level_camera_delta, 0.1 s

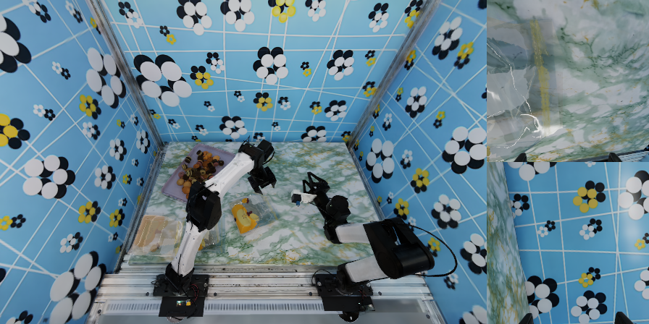R 273 707 486, -32 -4 95, 13 -99 0, 56. L 99 749 461, 37 92 -7, 87 -32 38, 55. Camera 886, 0 77 63, 100 1 0

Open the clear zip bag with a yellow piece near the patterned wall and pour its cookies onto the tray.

R500500500500500500499 L490494489494502502501
